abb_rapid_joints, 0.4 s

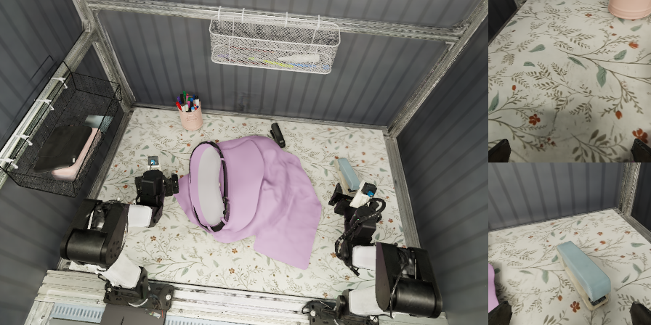R joints -4 87 14 60 5 8, 369 -336 119, 96 -13 -23, -16 -98 -13, 94. L joints -2 94 26 34 -16 -5, 385 338 54, 81 25 -53, 24 -97 -8, 94. Camera -97 4 971, 53 3 -85, 10 -100 3
T_ROB_R: MoveAbsJ [-3.8,86.9,13.6,60.5,4.7,8.4], vmax, fine, tool0;
T_ROB_R: g_MoveTo 93.6;
T_ROB_L: MoveAbsJ [-2.1,93.5,26.0,34.2,-16.1,-5.0], vmax, fine, tool0;
T_ROB_L: g_MoveTo 93.6;

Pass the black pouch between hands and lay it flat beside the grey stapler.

T_ROB_L: MoveAbsJ [-1.2,84.1,27.5,22.2,-14.1,-4.0], vmax, fine, tool0;
